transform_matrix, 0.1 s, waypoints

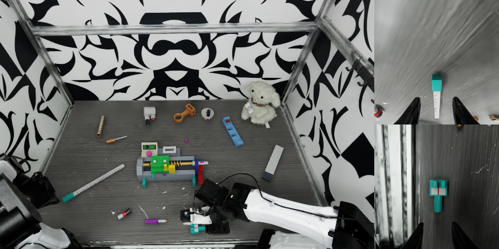R 93 -122 65, 1 24 -97, 100 4 2, 36. L 196 439 67, 14 -18 -97, 80 60 0, 39. Camera -130 -47 861, 64 -1 -77, -1 -100 0
right matrix: -0.039 0.999 0.009 0.093 0.969 0.036 0.244 -0.122 0.243 0.019 -0.970 0.065; gripper: 0.036
left matrix: -0.580 0.803 0.138 0.196 0.783 0.596 -0.178 0.439 -0.225 0.005 -0.974 0.067; gripper: 0.039

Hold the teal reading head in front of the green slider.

right matrix: -0.042 0.999 0.004 0.093 0.970 0.040 0.240 -0.122 0.240 0.014 -0.971 0.064
left matrix: -0.570 0.810 0.138 0.196 0.792 0.586 -0.170 0.439 -0.218 0.013 -0.976 0.069; gripper: 0.040
